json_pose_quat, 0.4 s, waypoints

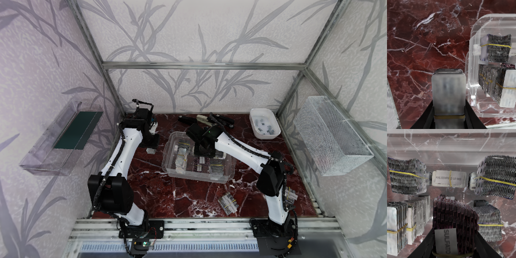R 320 17 142, 30 4 -95, -9 -99 -7, 44. L 343 274 187, 30 -4 -95, -14 -99 0, 36. Camera -120 76 883, 63 -1 -77, -1 -100 1
{"right": {"position": [0.320, 0.017, 0.142], "rotation": [0.027, -0.987, 0.051, -0.151], "gripper": 0.044}, "left": {"position": [0.343, 0.274, 0.187], "rotation": [0.010, 0.986, -0.069, 0.151], "gripper": 0.036}}

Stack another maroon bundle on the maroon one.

{"right": {"position": [0.307, 0.040, 0.095], "rotation": [-0.001, -0.986, 0.074, -0.151], "gripper": 0.000}, "left": {"gripper": 0.023}}
